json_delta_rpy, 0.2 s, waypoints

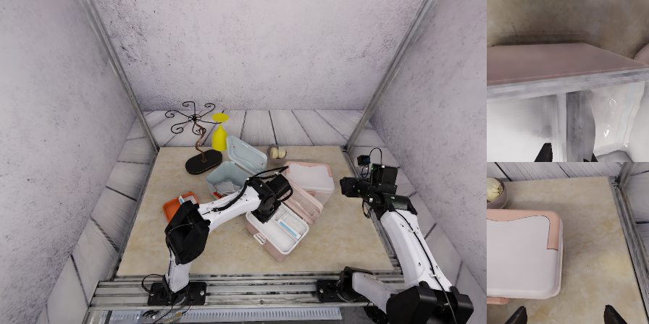R 329 -351 245, 76 -5 -65, -7 -100 0, 61. L 257 -36 130, 18 -19 -96, 66 -70 26, 20. Camera -121 75 900, 65 -2 -76, -2 -100 1

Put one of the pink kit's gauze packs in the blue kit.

{"right": {"position": {"x": -0.2, "y": -0.5, "z": 0.2}, "rotation": {"roll": -0.1, "pitch": 0.3, "yaw": 0.0}, "grip": 0.68}, "left": {"position": {"x": -1.9, "y": 2.9, "z": 9.9}, "rotation": {"roll": -0.1, "pitch": -0.2, "yaw": 0.3}, "grip": 0.10}}
